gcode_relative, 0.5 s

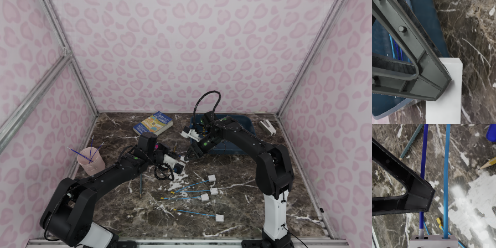R 327 4 148, -22 71 -66, 60 -44 -67, 24. L 340 56 146, 44 -70 -56, -55 28 -79, 1. Camera -133 39 890, 66 -3 -75, -2 -100 3

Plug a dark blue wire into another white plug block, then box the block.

T1 G91 G1 X-0.9 Y-0.4 Z-0.3 A-0.1 B0.0 C0.0 S11.4
T2 G91 G1 X2.3 Y2.4 Z-1.0 A0.3 B0.2 C0.3 S15.9
